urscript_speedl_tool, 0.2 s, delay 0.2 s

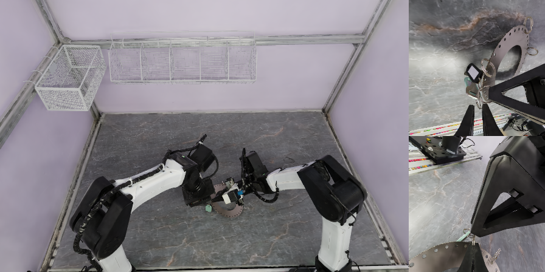R 37 800 369, -90 32 -28, -41 -47 78, 2. L 6 781 354, 32 95 -3, 91 -30 27, 9. Camera 871, 0 77 64, 100 0 0

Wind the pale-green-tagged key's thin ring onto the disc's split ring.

speedl(in_tool([0.000, 0.000, 0.000, 0.00, 0.00, 0.00]), a=5) # right
rq_move(255) # right
speedl(in_tool([-0.016, 0.001, 0.020, 0.02, 0.65, 0.04]), a=5) # left
rq_move(229) # left
